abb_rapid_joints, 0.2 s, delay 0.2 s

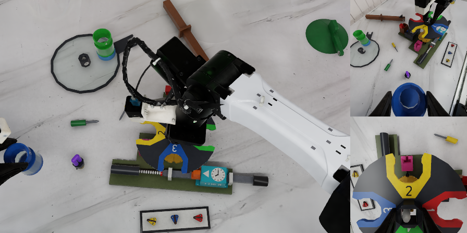R joints 43 110 98 -66 -9 -39, 276 1 139, 2 25 -97, 99 -12 0, 33. L joints 35 66 61 -87 51 93, 200 282 223, 42 -66 -62, -85 -53 -1, 44. Camera -10 16 853, 41 -1 -91, -1 -100 1
T_ROB_R: MoveAbsJ [43.4,110.1,98.2,-66.4,-9.2,-38.6], vmax, fine, tool0;
T_ROB_R: g_MoveTo 33.5;
T_ROB_L: MoveAbsJ [34.5,66.1,61.3,-87.0,51.2,92.8], vmax, fine, tool0;
T_ROB_L: g_MoveTo 44.2;

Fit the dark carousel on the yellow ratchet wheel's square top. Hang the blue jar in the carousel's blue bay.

T_ROB_R: MoveAbsJ [43.3,109.6,98.8,-67.2,-10.1,-39.3], vmax, fine, tool0;
T_ROB_R: g_MoveTo 0.0;
T_ROB_L: g_MoveTo 0.0;
